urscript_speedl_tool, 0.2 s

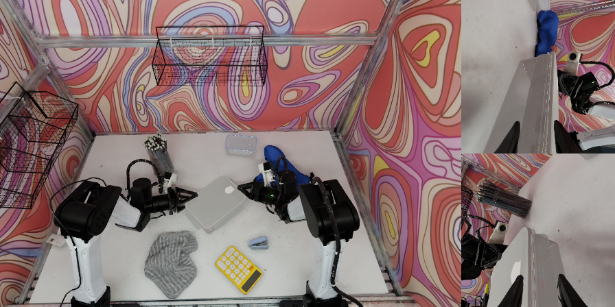R 39 838 517, -85 30 44, 46 84 31, 33. L -146 843 484, 93 20 31, 23 -97 -7, 33. Camera 905, -1 77 63, 100 1 0

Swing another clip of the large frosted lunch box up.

speedl(in_tool([0.007, -0.004, -0.003, -0.03, 0.03, -0.10]), a=5) # right
rq_move(177) # right
speedl(in_tool([0.007, -0.006, -0.002, 0.13, 0.05, 0.26]), a=5) # left
rq_move(173) # left
